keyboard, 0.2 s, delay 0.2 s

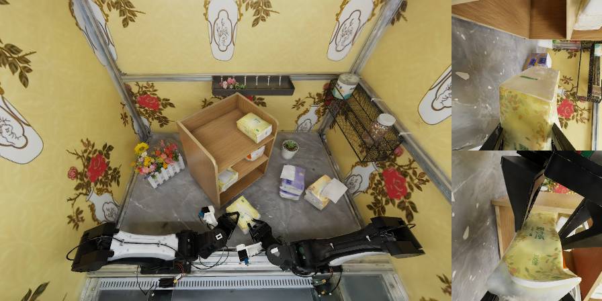R 89 755 247, -59 26 77, -18 -97 18, 41. L 33 755 266, 61 38 69, 27 -92 27, 43. Camera 902, -1 77 63, 100 1 0

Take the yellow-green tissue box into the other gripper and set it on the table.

R> d1 f1 z24 L> a1 x43
